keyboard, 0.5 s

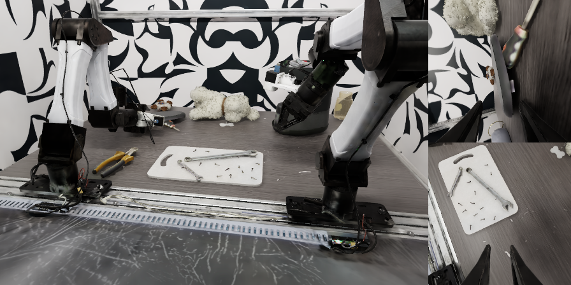R 181 257 730, -46 84 30, 56 0 83, 28. L -252 351 1059, 35 29 89, -10 96 -27, 53. Camera 393, 0 39 92, 100 0 0

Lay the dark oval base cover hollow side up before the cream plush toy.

R> x1 L> d6 w23 x1
